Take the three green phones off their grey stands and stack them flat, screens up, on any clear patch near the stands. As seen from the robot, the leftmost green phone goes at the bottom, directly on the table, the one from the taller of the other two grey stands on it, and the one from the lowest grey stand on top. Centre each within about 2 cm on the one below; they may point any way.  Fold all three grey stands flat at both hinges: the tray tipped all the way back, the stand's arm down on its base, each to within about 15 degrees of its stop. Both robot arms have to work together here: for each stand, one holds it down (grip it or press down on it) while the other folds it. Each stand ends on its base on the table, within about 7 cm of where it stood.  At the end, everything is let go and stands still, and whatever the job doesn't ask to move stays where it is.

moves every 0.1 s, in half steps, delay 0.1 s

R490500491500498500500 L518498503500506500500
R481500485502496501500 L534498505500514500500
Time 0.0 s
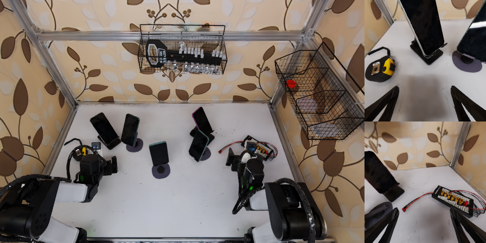C551 R566697370508525597599505491093 L412711368489555582599505510094

R457494476504494501500 L547480516502524499500
R432478476508490500500 L557462529502532499500
R423462478512492501500 L560446538504536499500
R427460479512496501500 L561432543506538500500
R431470478508500502500 L562432539506538500500
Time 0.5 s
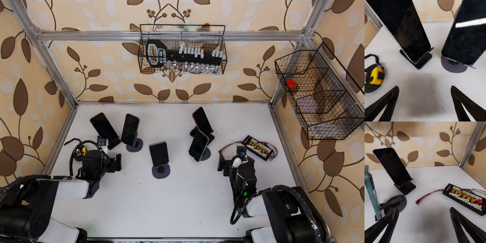C551 R553696365499524597600504501093 L419708372500556583600504497094

R432478476504502501500 L561434534504540499500
R457482483503506503500 L550450523502532501500
R458478487505506503500 L548448523502534499500
R451472491507506504500 L549444525504534499500
R428466490509502504500 L554434532506538500500
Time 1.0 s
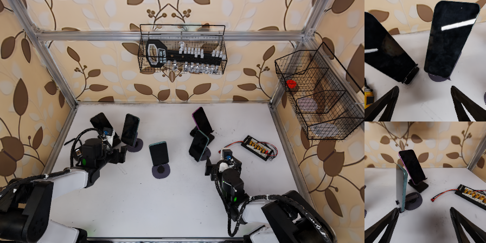C551 R539694360493523597600502506093 L428699379516555582598502479094

R441466497509504504500 L547442527506532500500
R445470498507506504500 L539450525504530501500
R441476497505506503500 L533460523500528500500
R425474493505502503500 L530456528500528500500
R441476497505504503500 L525462523500524500500
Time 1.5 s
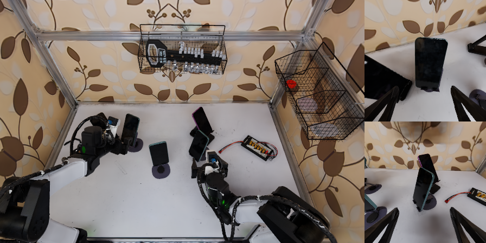C551 R524691357488520597599501512093 L435688385531552579593502463094

R443476496505504503500 L515474514500516500500
R437478494505504503500 L507488506500512500500
R421478492505502503500 L500492506500508500500
R436480494505502505500 L500488508502506501500
R437478494505504505500 L499482510504504501500
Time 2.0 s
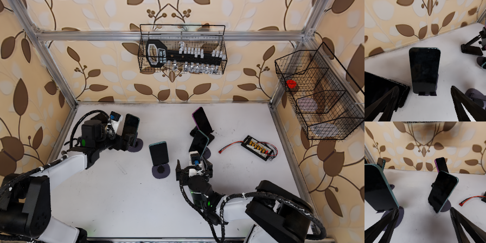C551 R508688355484518597599501517093 L437686387537553576590501456094

R436478492505504503500 L502482509504504499500
R420478490505500503500 L500482508504504499500
R434480491 L500484508504504499500
R446482492 L500484508504504499500
R453484492501504502500 L500486508
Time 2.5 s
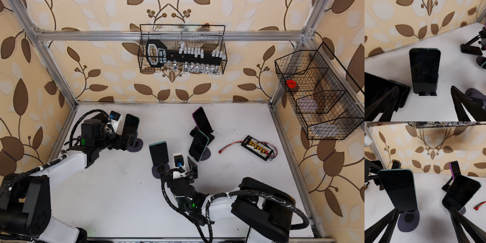C551 R494686352480515597598501520093 L437685388537553576589501455094

R453486492 L501492504
R458490493502502501500
R468490496
R474490495
R476490496
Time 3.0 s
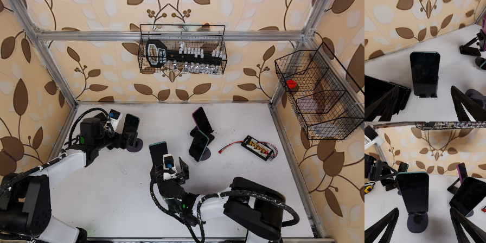C551 R486685351479514597598501521093 L437684388538552576589502454094

R480490497
R480492497501502502500
R480492497
R478490496
R480488497
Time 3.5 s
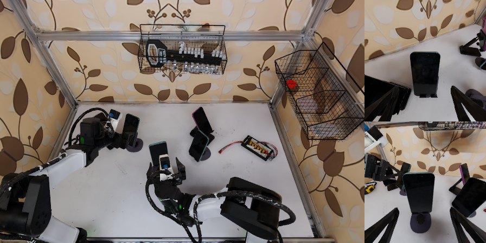C551 R483684350479514597598500521093 L437684388538552576589502454094

R484488498
R490492499
R492494500
R494494500
R494492500
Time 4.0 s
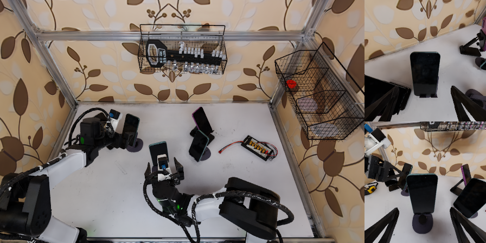C551 R482684350479514597598500521093 L437684388538552576589502454094

R494494500
R496496499
hold
hold
hold
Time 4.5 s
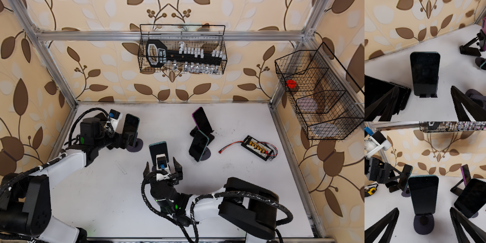C551 R481683350480513597598501520093 L437684388538552576589502454094

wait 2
R489500510501496498500 L504496516502500501500
R479500519501494498500 L511494530504500499500
R477506540501490496500 L518508542506502500500
R480510555501488496500 L524522543507502498500
R491510558501490496500 L525526538507502498500
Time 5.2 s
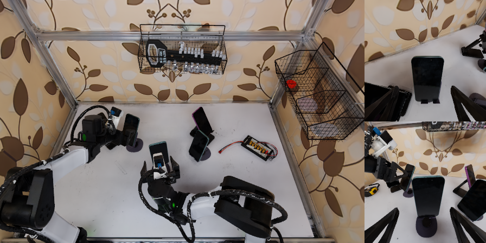C551 R478684352478514597598500522093 L438685393538552576589502454094

R491502549502490499500 L527518532509500498500
R489492536503490503500 L528502526511500499500
R488490532503490503500 L528492526511500497500
R492490529503492503500 L521490522509498496500
R494490523503494503500 L516492517507498498500
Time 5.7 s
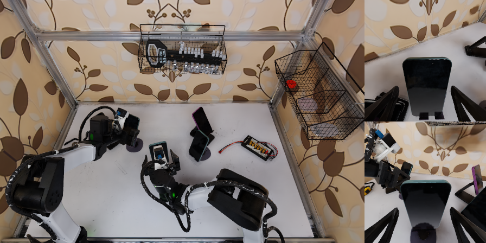C551 R478686361477516596597498524093 L441691398539551576588503453094

R496490515503494503500 L514494508
R495490511503496503500 L513492505
R497488510503496503500 L512494503
R497490510503496503500 L510494503
R500490508 L510494503
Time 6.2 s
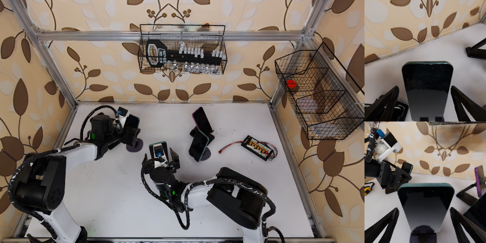C551 R477686362476516596597498525093 L442691399539550577588503453094

R500490508 L510494503
R500492506503498503465 L510496501502500499464
R499494504503498503465 L506500502501500498464
R498494499501500502481 L502498501501500498482
R501492498501500502488 L500496500501500498488
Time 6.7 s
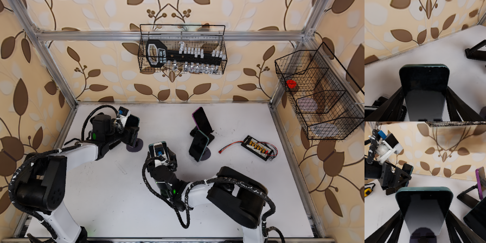C551 R477686363474515596597499526071 L443690399539549578589503454070

R499478498501500502488 L500484506500500500488
R497462495501500502488 L501470511500500500488
R498444491500500500490 L505454514
R500428485 L507440514
R525424474497492495490 L517444482497506505490
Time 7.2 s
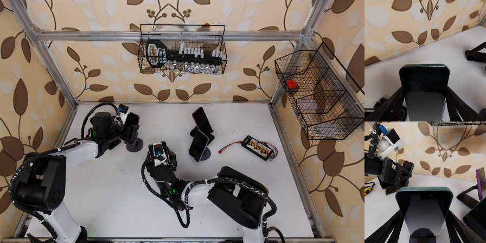C551 R477685363474516595596497526071 L443687401539550578589503454070

R546430464492486490490 L528448449489510510490
R568454462489480485490 L535452420486514515490
R577488466485480478490 L538444411487518517490
R583516474483480471490 L534444410489518520490
R559524478486482476490 L518456430493514519490
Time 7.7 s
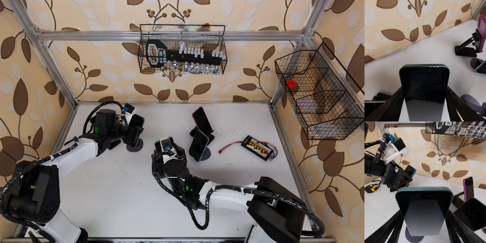C551 R486674359467521592594493535071 L450682392541559570585503448070

R555522477488480476490 L519468428491514520490
R559518478487478478490 L522472423486516521490
R576516478486476476490 L531468413486518521490
R557508480490482483490 L522464431492514516490
R554512477490480481490 L520468431492514516490
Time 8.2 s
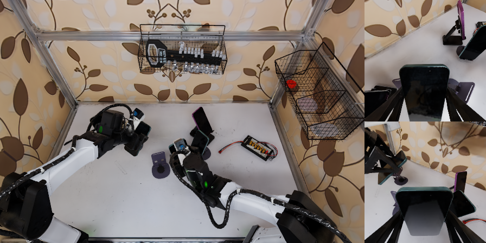C551 R501677358463534586588484544071 L458679379541570559579506439070

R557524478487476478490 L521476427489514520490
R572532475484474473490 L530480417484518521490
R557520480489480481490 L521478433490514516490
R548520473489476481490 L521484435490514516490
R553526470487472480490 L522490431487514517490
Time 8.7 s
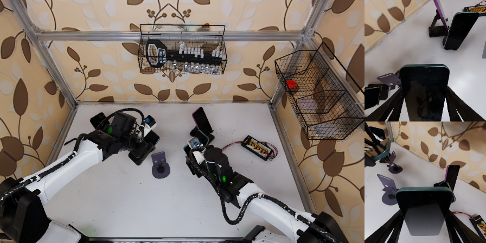C551 R514679357461545581582477553071 L467678367539578548571507430070

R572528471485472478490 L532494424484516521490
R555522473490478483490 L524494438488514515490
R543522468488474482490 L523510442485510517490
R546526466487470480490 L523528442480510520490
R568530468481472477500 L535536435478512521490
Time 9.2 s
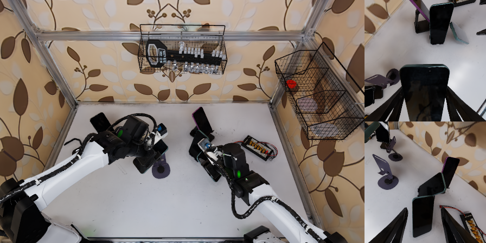C551 R526682356458553574573471562059 L475677356537584540563509423070

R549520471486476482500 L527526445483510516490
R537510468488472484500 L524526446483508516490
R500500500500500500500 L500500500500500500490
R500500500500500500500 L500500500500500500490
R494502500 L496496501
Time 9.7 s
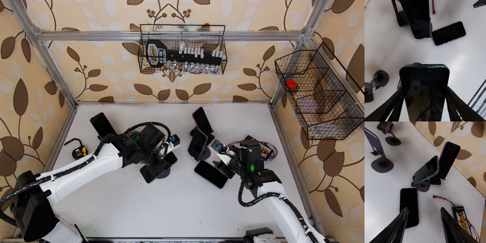C551 R537684356459560569566467568058 L483682349534589531556507418070

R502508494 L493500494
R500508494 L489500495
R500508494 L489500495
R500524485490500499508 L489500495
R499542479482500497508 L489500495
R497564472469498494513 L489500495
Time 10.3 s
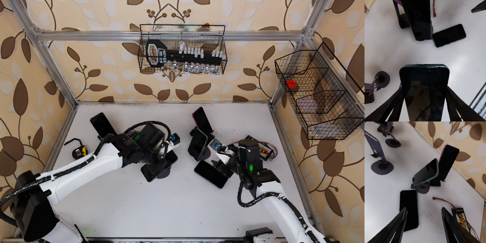C551 R537684357459559569566467567064 L483682349535588532556507418070

R498584468453496490509 L491502494
R497592464443496487513 L491500494
R494582466443494487508 L491502494
R492572467445494488513 L491500494
R490572466444494485509 L493498494
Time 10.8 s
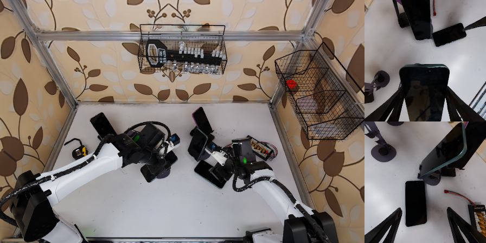C551 R536698355462577551564482575084 L483682349534589531556507418070

R488572476446494486506 L497496497
R487568486450494487500 L498494499
R488568489463496490500
R489568487475496493500
R491562477483498495500
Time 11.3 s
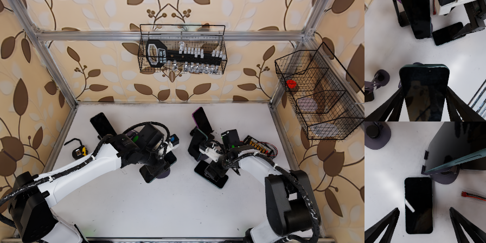C551 R534709357465589530561498579092 L482682348534589531556507418070

R494554476488498497500
R497548472491500496500
R498548467491500496500
R500544467490500497500
R503540466488500497500
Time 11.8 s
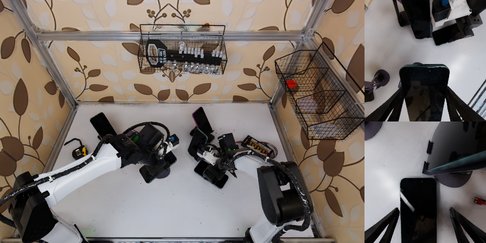C551 R532718357465590527560499580092 L482682348534589531556507418070

R505534464488500497500
R506534460485500494500
R509534457483500494500
R512536455482502491500
R512536455482502491500
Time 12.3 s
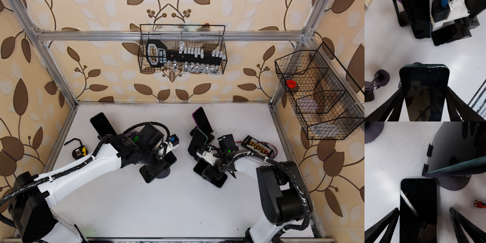C551 R531718358464588530560498580092 L482682348534589531556507418070

R512536455482502491500
R512534455482500491500
R512534455482500491500
R512534455482500491466
R512534455482500491466
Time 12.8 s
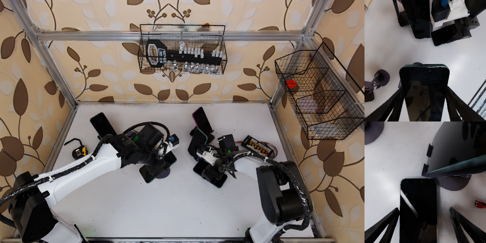C551 R531718358463588529560499580084 L482682348534589531556507418070

R514532460484500490482
R517534459483500487500
R517534459482500489500
R517534459482500489500
R517534459482500489500
R517534459482500489500
R517534457482500489500
R518534453482500489500
R524528448482500489500
R530524442482500489500
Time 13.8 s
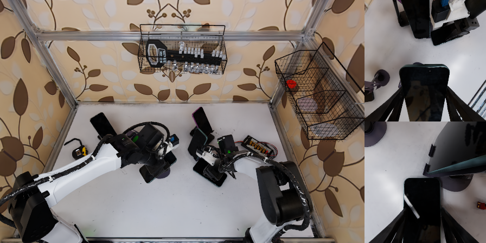C551 R530718358462587530560499580059 L482682348534589531556507418070

R541516430480500489500 L509514488497504503490
R547508423480500489500 L517528473492506506490
R547496421480498489500 L534546457489512512490
R541484428484498492500 L546560444483514516490
R533470438487498495500 L552574435480516522490
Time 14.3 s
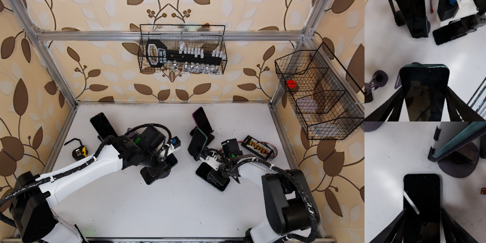C551 R534718352465589528561499579058 L483683347534589530555507417070

R521470458492498498500 L535560451483510518490
R518462470494494500500 L534550455483508516490
R521458476496492501500 L540542457484506514490
R521446481497488503500 L550550449481510516490
R510442492501490504500 L541546453483508516490
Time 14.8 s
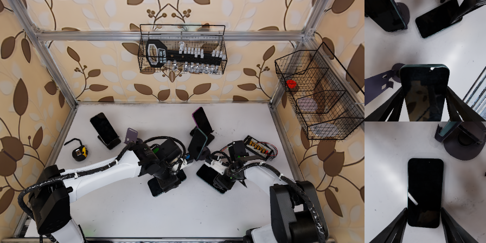C551 R540715345468592522560502580058 L491694337527595518545505411070

R516444496502482507500 L536550447481508518490
R523454490500476508500 L537548445481508518490
R530456489500474508500 L542550443479508517490
R521460489500474508500 L535548443479508517490
R515464491500474508500 L528544449481506518490
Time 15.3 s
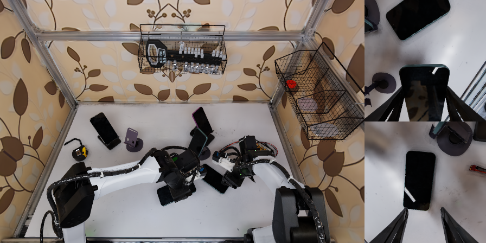C551 R548709345468593520553500585058 L501703329519598508536501407070

R512468493497476510500 L519536459483504516490
R512472495497478510500 L518532463484504514490
R507474496497482510500 L513530464484504514490
R503474495497484510500 L509528465486502513490
R500476494497486510500 L507526467486502513490
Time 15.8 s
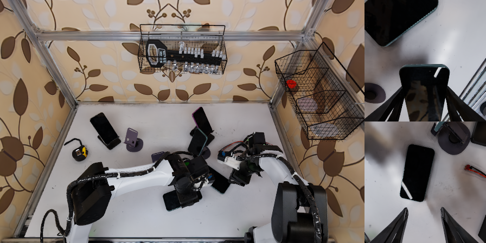C551 R553706346466593517544500590058 L507708325515599503532498405070

R500476494497488512500 L504524468488502513490
R499478498497490512500 L503520472489500512490
R498478501497492512500 L502520476489500512490
R495478503497494510500 L498518477489500512490
R492478500497496510500 L497518479489500512490
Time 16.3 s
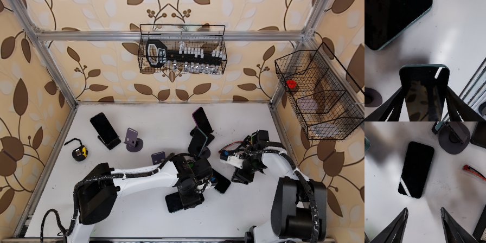C551 R555705347465593515539500592058 L509709324513599501530497405070

R490478497497496510500 L494516476489500510490
R491480496497498510500 L494516476491500510490
R491480496497498510500 L493516478491500510490
R489480495497500512500 L493516478491500510490
R489480495497500512500 L493514480491498510490
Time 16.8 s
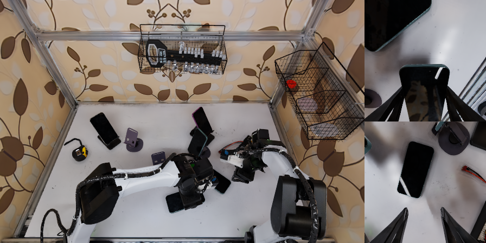C551 R556705347465593514537500593058 L509710323512599500530496405070

R491484496497500510500 L493510486494498507490
R493490494498500506500 L496504493
R495496495
R499498498
hold
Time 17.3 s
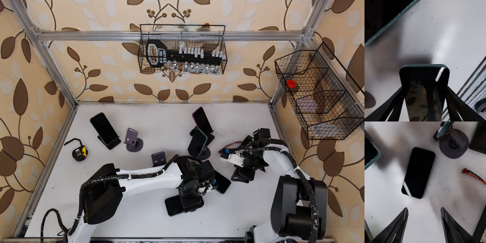C551 R554703346461591513537503593058 L508711321508600496531494405070

hold
hold
L509510504
L516520508
L514542508
L509558506
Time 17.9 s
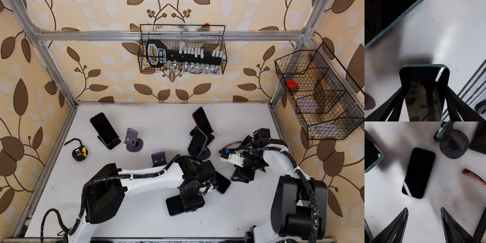C551 R554703346461591513537503593058 L509713321508600496531494405070

L501556502
L492550498
L492536498
L494524500
L494522500
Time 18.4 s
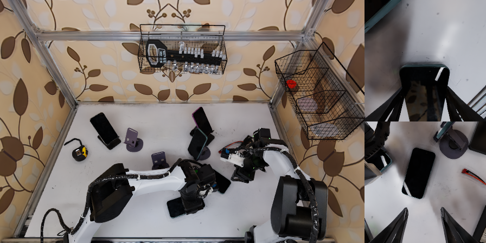C551 R554703346461591513537503593058 L510720321508600496531494405070

L494522500
L494522500
L494522500
L494522500500500500523
L494522500500500500523
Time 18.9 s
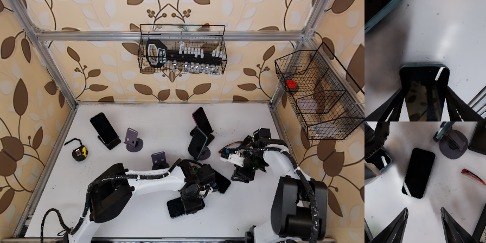C551 R554703346461591513537503593058 L510720321509600496531494405073

L494522500500500500516
L487524501
L487524501
L489524501
L489524501
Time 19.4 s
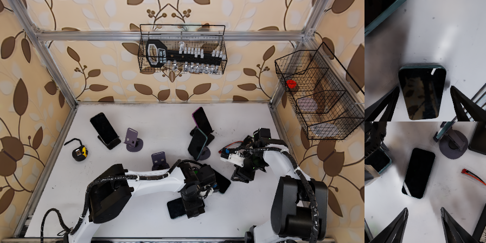C551 R554703346461591513537503593058 L511719321510599497531494405092

L487524501
L486518498
L484514498
L482494497
L478476496
L482450506499500502500
L488422515502498499500
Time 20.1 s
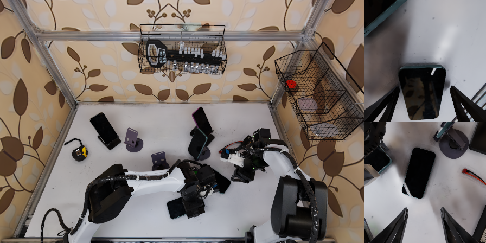C551 R554703346461591513537503593058 L510719320510599496531493405092

L495418519
L503410544510494486500
L499414562513492481500
L496414578516490477500
L498428564513494481500
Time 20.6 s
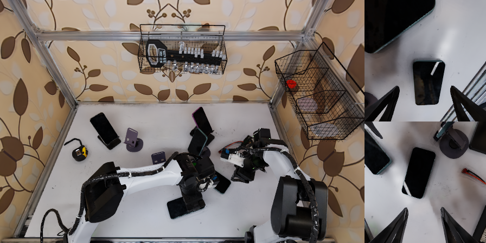C551 R554703346461591513537503593058 L510710325513599498534494406092

L501426566519494476500
L502424571522494471500
L498418580525492467500
L491418591526490465500
L492422593526488465500
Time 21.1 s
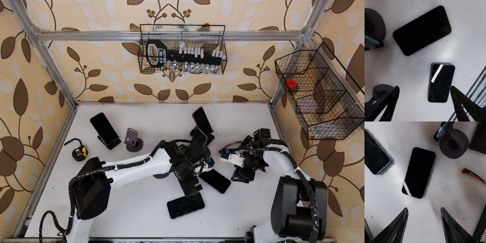C551 R554703346461591513537503593058 L509701338525597507541496409092

L494428587526490465500
R498500499500502500500 L496430586526492465500
R498498499499504498500 L496426586528492464500
R496498501499506496500 L499424584528492464500
R484492498498514491500 L498422588531490460500
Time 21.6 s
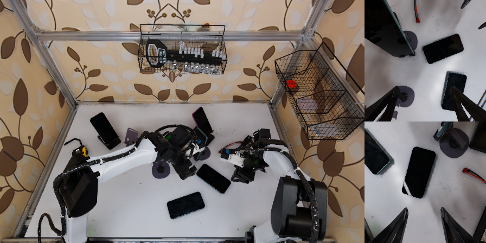C551 R555703346461591513538503593058 L506694352537591519549498413092

R472486495497520487500 L499420593531490459500
R465484493495522486500 L498422588531492460500
R462484496494528484500 L499418593533490461500
R459486498492534482500 L496416594535490460500
R461486498494532484500 L498416586535490461500
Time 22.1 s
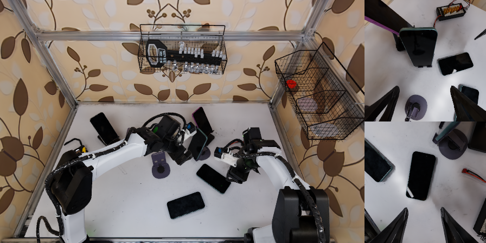C551 R549700345471595515547501589058 L503689368550580534557498418092

R460492512496532483530 L494424579533490461496
R463498523498530485530 L493430568532492463500
R461504531498526485516 L493436558529492466500
R464510534497524487500 L493434552529494468500
R475508531501518490500 L500430541525496474500
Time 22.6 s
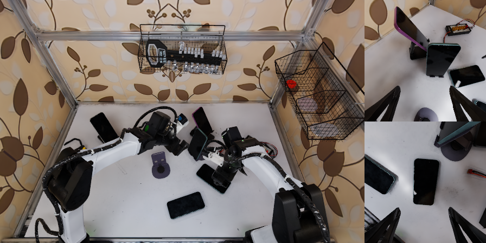C551 R540701344483598513558499582088 L500688380558569544563498422089

R483508527503514495500 L500436531522498477500
R486510523503508497500 L500442523520498480500
R484514521503504497500 L497450518519498484500
R481518518 L496452515518498486500
R481518518503502497500 L495450517518498486500
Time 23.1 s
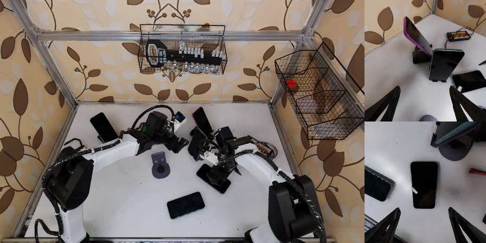C551 R538703346487598512563498578088 L500687382561563548563497423089

R481520516 L494448517518498486500
R484522512499502496500 L493448519518498486500
R487518509 L494446517516498486500
R492514508 L496444515516498486500
R492510508 L498442514516498488500
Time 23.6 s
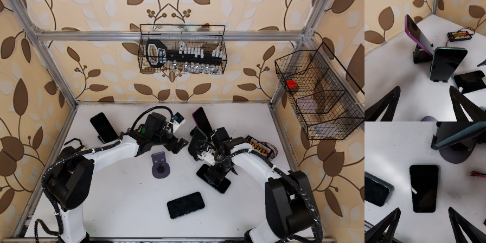C551 R537706347489599513564497577088 L499689383561562549564497423089

R492508508 L498442514516498488500
R492508508 L498442514516498488500
R492508508 L498442514516500488500
R492506506 L499448512515500489500
R494502507 L499464510510500492500
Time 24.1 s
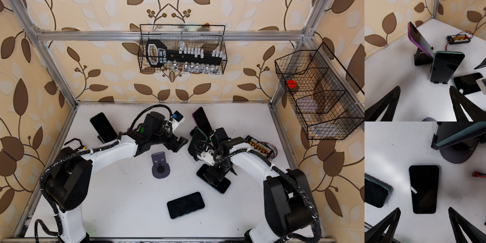C551 R536707347490599512564497577088 L499685384563559551564498423089

R496496507 L501486504505500497500
R497496505
R499496504 L498508499
R499496504 L499508498
R499496504 L501508498
R499496504 L500508500
